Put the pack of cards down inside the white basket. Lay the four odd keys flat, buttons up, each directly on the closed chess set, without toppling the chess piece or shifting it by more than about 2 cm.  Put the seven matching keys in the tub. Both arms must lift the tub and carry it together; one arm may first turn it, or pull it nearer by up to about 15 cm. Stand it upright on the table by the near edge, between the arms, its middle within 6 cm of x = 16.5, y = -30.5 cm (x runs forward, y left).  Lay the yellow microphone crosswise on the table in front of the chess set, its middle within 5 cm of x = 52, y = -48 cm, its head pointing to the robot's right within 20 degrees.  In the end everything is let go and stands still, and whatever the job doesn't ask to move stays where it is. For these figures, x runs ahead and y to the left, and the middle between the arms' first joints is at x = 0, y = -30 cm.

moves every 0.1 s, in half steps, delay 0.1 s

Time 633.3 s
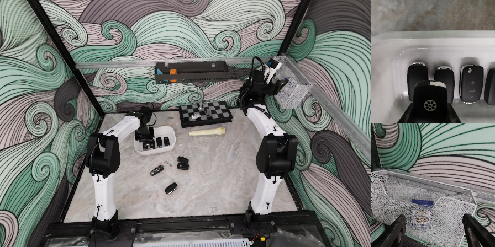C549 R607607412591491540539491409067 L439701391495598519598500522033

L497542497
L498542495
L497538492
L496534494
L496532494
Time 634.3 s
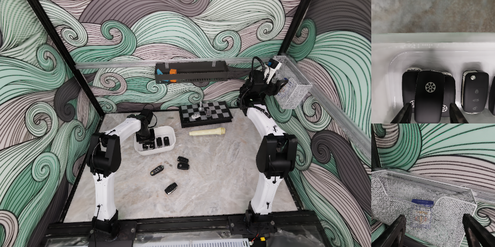C549 R607608412591491540539491409067 L439706391495598519598500522043

L497508497
hold
hold
L498478499
L498458499
L504420495500502500500
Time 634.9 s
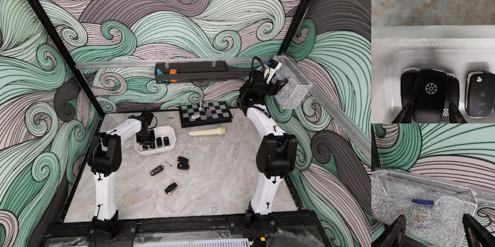C549 R607607412591491540539491409067 L439707391495598518598501522042

L510386495501504498500
L530376479503508499500
L548378461501514498500
L563400443500516500500
L578418438500518500500
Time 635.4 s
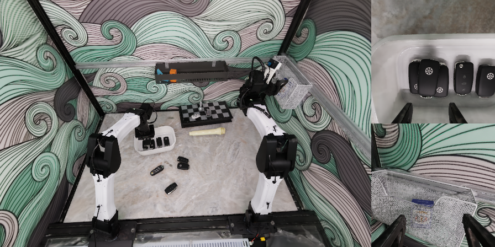C549 R607608412591491540539491409067 L443692389495598518598502518042

L578440438501518498500
L573456439501516498500
L569470439503514499500
L571480440503514499500
L572486442503514497540
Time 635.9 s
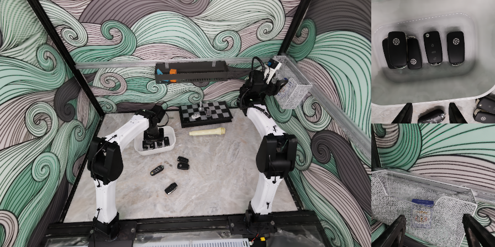C549 R607608412591491540539491409067 L458689377496599516600503505042

L574488449506514496540
L572490453509514495533
L573490456509514493512
L574492458509514493506
L574494460509514493500
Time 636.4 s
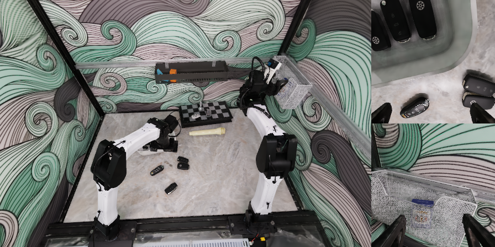C549 R607608412591491540539491409067 L471695367497599514600504493093

L574496460509512493500
L569498461509512493500
L551492473509508493500
L545492479509506495500
L540490481507504494500
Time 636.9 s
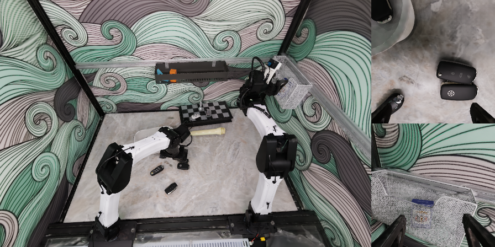C549 R607608412591491540539491409067 L483698359500599516599503485093

L540492481506504496500
L537496478504504495500
L526496482
L519500484
L518498486
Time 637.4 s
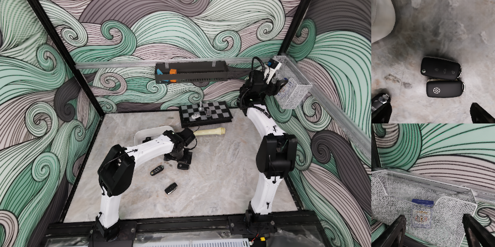C549 R607608412591491540539491409067 L488699357502598518598501483093

L521500485503502499500
L523500485
L521502485
L519504484500502500500
L514504486
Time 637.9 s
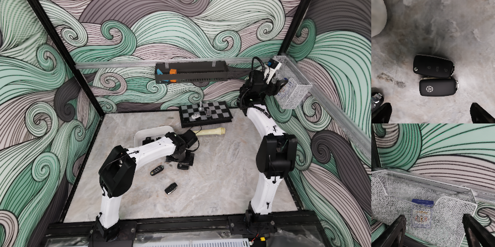C549 R607608412591491540539491409067 L491699355503598519598501482093

L511502489
L507500492
L507500492
L507500492
L507500492
L505500493
L503500497
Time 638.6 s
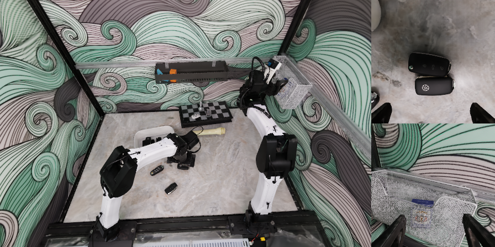C549 R607608412591491540539491409067 L492700354503598519598501481093

hold
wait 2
R483502489494498498500 L502522501500496500500
R464504477490496498500 L504548501500492500500
R443506460481494499500 L506562502500492500500
R428486444478492500500 L505566504
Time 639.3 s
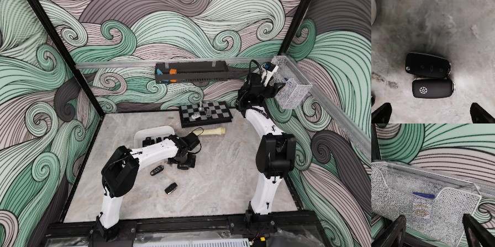C549 R603615412590494542541484410067 L492705353501598518599502484093

R427472428475494503500 L506544507
R433476424473496504500 L507528509
R438500428464496505500 L507514509
R440524434455494504500 L505512509
R440536438451492504500 L502510505
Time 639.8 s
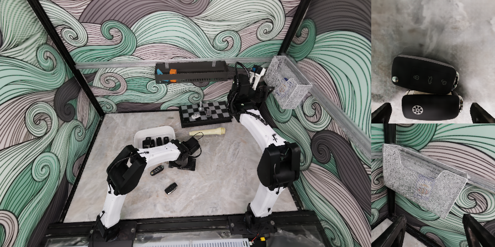C549 R588614403587503548547471417067 L493711354501598519599502485093

R442530434450492506500 L499508502
R448522430452492507500 L497506501
R450528429452492507500 L497504501
R454552437444488506500 L497504501
R454568443440486505500 L496504500
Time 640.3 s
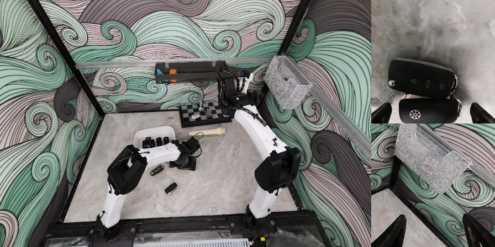C549 R574619394582522553556451433067 L493712354502598519599501485093

R455564446440482505500 L496504500499500502460
R455552444444482506500 L497502501499500502460
R457542446448480507500 L497500501500500500471
R458540449450480508500 L499500502500500500480
R459542452450476508500 L500482500500500500480
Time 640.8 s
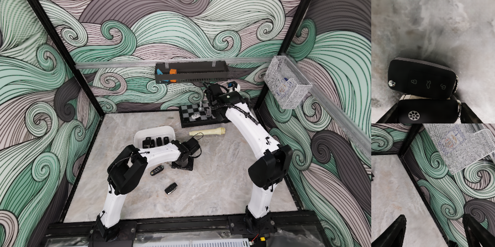C549 R564630387574542552565435461067 L493713354502598519599501485067

R458542454450476508500 L500462500500500500480
R461538457452474507500 L495434507500508500490
R463534458454472508500 L490406515500516500490
R471524465462476504500 L492402516501518498490
R472522463464474505500 L477394525500528496490
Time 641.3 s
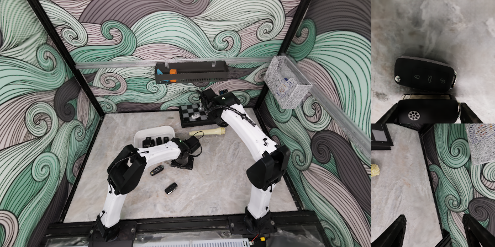C549 R557638381564558549573433485067 L492709355500598518598503482067

R470522462464472505500 L468390528500536496490
R475518465468476505500 L471404525498536495490
R473520459466472506500 L468406528498542495490
R470522456463468507500 L462410530498550495490
R465526452460462508500 L454414536498558495490
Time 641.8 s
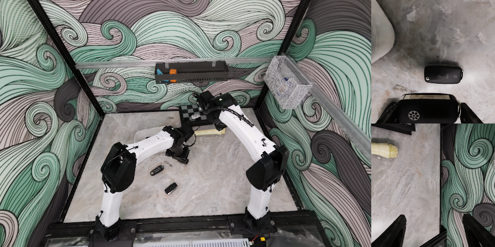C549 R550645378554571545576436510067 L485696362502599515593504463067

R462522449461460511500 L447416542498560493490
R462520449463458513500 L446424543499564491490
R461518451464458516500 L449434542499566491490
R461520452466456517500 L449448542499566491490
R458520454467454517500 L451462543497566492490
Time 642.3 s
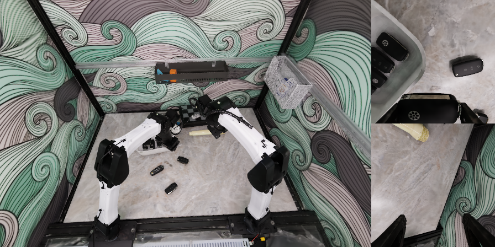C549 R543653372539585537575448541067 L472686374507599514577503436067

R455520455469452518500 L451482543497568492490
R453520456470450521500 L449494542495568491490
R453518456472450521492 L450502540497566492490
R453518456474450522492 L451502543498564489490
R451518455476450523495 L455510545501562487490
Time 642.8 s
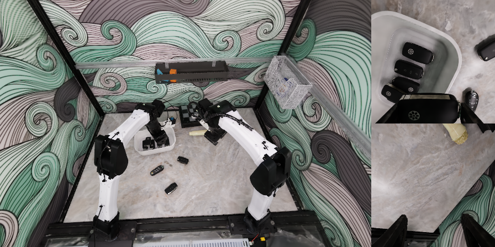C549 R536660367523593528567464565062 L460686385511599508554501416067

R451518455478448524500 L457516543501558487490
R450516457477448525500 L466520536501552487490
R448516456479448526500 L473520530501544487490
R448516456480448529500 L492504514501532487490
R449518454480446529500 L505490504501522487490
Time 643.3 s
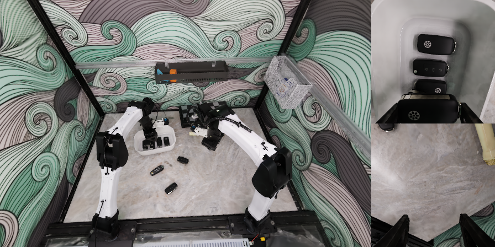C549 R528669360504599516548484586059 L448694394514599504528500404067

R447514455484446530500 L516480498501514487490
R447512455485446533500 L518478498501510487490
R445512455487448534500 L519482497501506487490
R445512455486448535500 L517484496500504489490
R441512453488446536500 L514486497499504491490
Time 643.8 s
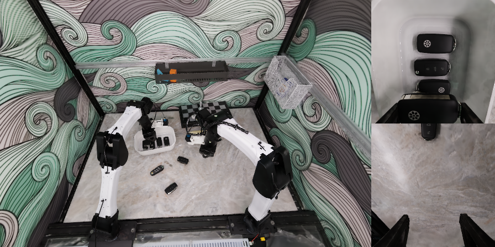C549 R521676355489599504526499596059 L449693394516599504523500403067

R439512453488446536500 L510488497500502494490
R438514450490446537500 L506490500
R436516449489446539500
R437522447487448538500
R434524448487448538500
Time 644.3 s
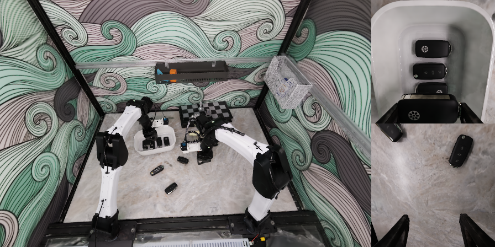C549 R511682348470595491495508600059 L451692394520598503522499402067

R432530448487448538500
R431532445487448538500
R428532442488450541500
R426528441488450541500
R423528438490452541500
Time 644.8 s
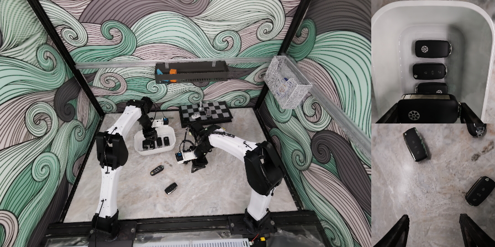C549 R500691341458587476466509594059 L451692394520598503522498402067

R425524440491454539500
R444512450491466533500
R450506457491470529500
R458502460491476524500
R458506458490476520500
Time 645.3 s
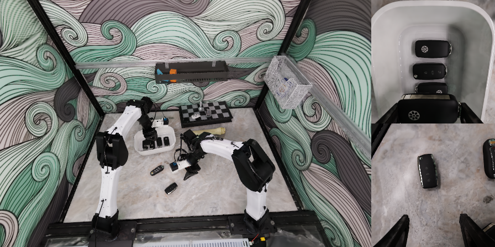C549 R489697335450580466447503585059 L451692394520598503522498402067

R463504458489478517500
R470500462490482515500
R474496468490484513500
R477492472491486512500
R479492472490486509500
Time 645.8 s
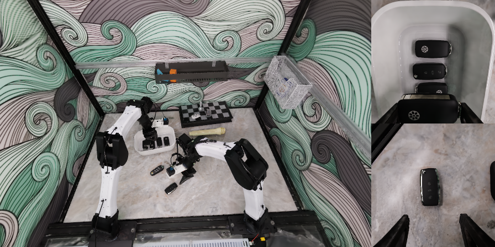C549 R485700331450577461440501580059 L451692394520598503522498402067

R478490474490488509500
R477488476491488512500
R479486477492490510500
R484484481492492510500
R488482482491494507500
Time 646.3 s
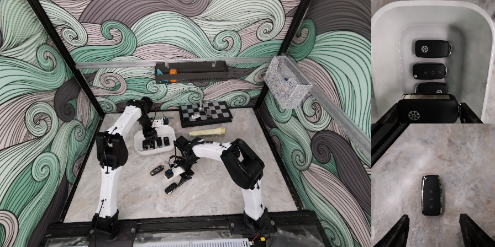C549 R482702328450575458436501577059 L451692394520598503522499402067

R491482486491494507500
R491482486491494505500
R491484486491494505500
R493484484491494505500
R496486483492496503500
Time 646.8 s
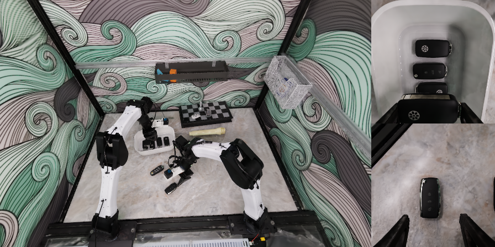C549 R481700328449574456435500576059 L450692394520598503522499402067

R501492486493496502500
R501494492
R501496496
hold
hold
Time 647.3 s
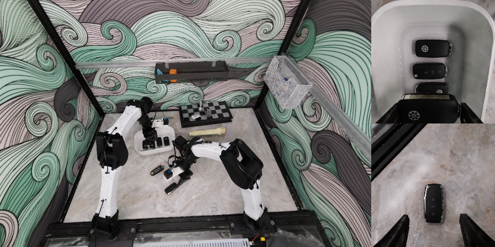C549 R481699326449572453434502575059 L450692394520598503522499402067

hold
hold
R493520497500506500500
R486536492500510500500
R482552486501512498500
R480560486501512498500
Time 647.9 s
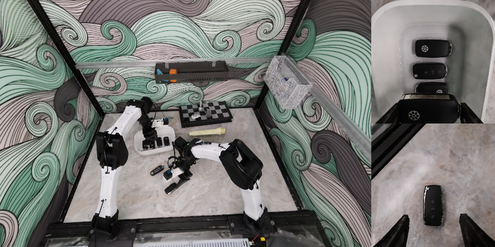C549 R480701325448572454434501576059 L450692394520598503522499402067

R481552495503510499500
R484542502503510499500
R488530508504508500500
R493524508503506499500
R497522503503506499500
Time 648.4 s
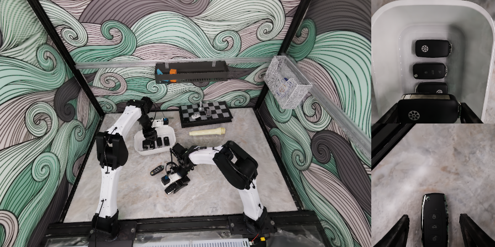C549 R477708323447571454436502577059 L450692394520598503522499402067

R499522502501506496500
R500518500
R502514501
R504514501
R506514502
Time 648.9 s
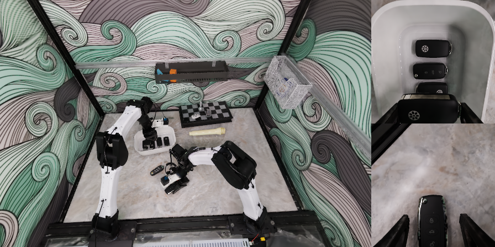C549 R476710323446571455437501578059 L450692394520598503522499402067

R506514502
R506512502
R503508503503502497464
R501506503503500499464
R501502503502500501480
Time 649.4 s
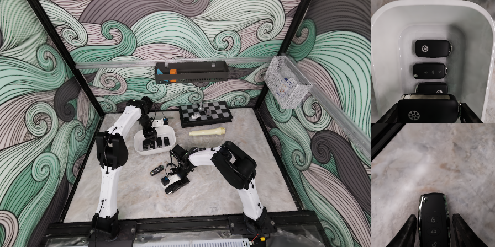C549 R477711323447572456438502579032 L450692394520598503522499402067

R502502501502500501491
R502502501502500501491
R502502501500500500491
hold
hold
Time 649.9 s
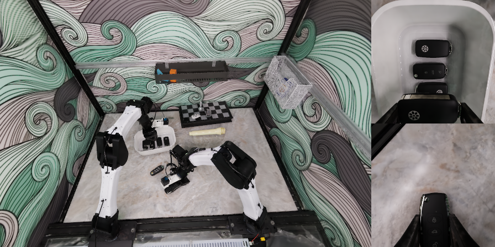C549 R476711323446572456438502579032 L450692394520598503522499402067

R502482501
R502464501
R512448520502504494490 L499522497
R520432536501510492490 L499542497
R529424558502516490490 L501560498
R537420577504522491490 L501564509
R543424583504526489490 L503552514
R546430580503528486490 L504538517507500498490
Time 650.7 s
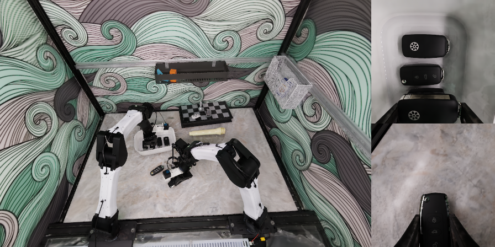C549 R483706333450577462447508585032 L450702391519598500522496402067

R545432576502530484490 L504526517507500498490
R545432578502532484490 L503520514
R531440553503524488490 L501514509
R533442554503526488490 L500514506
R536444557503530488490 L501516503
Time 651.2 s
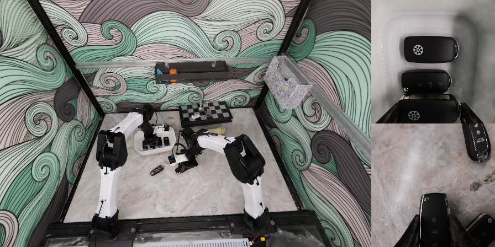C549 R491702346454584471464512592032 L450705393520598504522499402067

R526444549503524493490 L500516500
R532444562506532491490 L500514500
R537444566506536490490 L500512500
R526448553505528493490 L500510500
R531446564507534494490 L500510500
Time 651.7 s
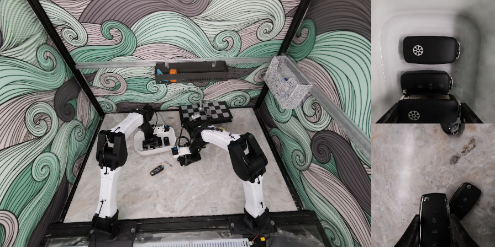C549 R496699355457588479480513597032 L450706393520598504522500402067

R536448568507538492490 L500508500
R529452552507530494490 L500508500
R532450562509534495490 L500508500498500499516
R536452568509540493490 L500508500498500499515
R543448581509548493490 L500486500498500499513
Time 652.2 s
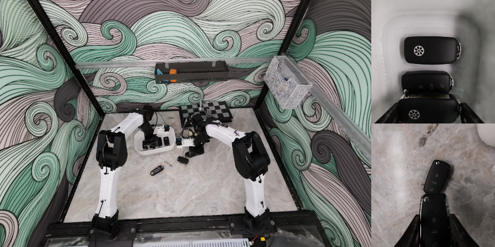C549 R503695366461592491502510599032 L450706393520598504522500402081

R548450592511554494490 L500466500
R546456585510550495490 L503436497498504499500
R542464574510546495490 L508418490497506501500
R533472564508540497490 L509418482495508502500
R531472568509540499490 L520424465493514502500
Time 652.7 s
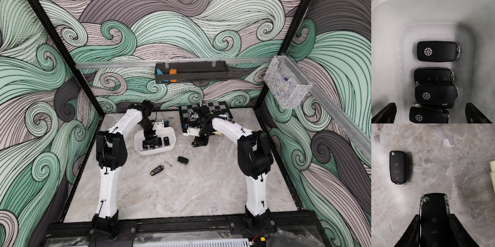C549 R512691379467594507531504595032 L451694396521598507522503402081

R535470576513544501490 L534432451490522503500
R532470571514538503490 L538448448488524504500
R535466580516542504490 L552454445492528503500
R537464592519546505490 L556468440492528503500
R543464603521552506490 L563490432490532503500
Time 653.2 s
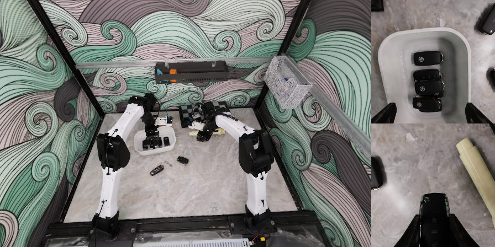C549 R519690390472594517553500585032 L459684390520598503510501400081

R548464607523554507490 L568492430495534502500
R550464608525554508490 L569498433497534501477
R548464609526552510490 L569498439501534498477
R548464609527552513490 L571504450505534498487
R549462611529550514490 L569512456506534496500
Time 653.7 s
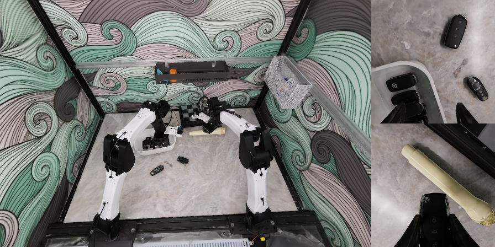C549 R529690405479592533576494564032 L473688377517598494489496401059

R550462614531548514490 L568522458506532496500
R550462614532548517490 L567524460507532494500
R550462614532544517490 L567528462507530494500
R550462614534542518490 L566528463507528492500
R550464614534540518490 L559526469507524492500
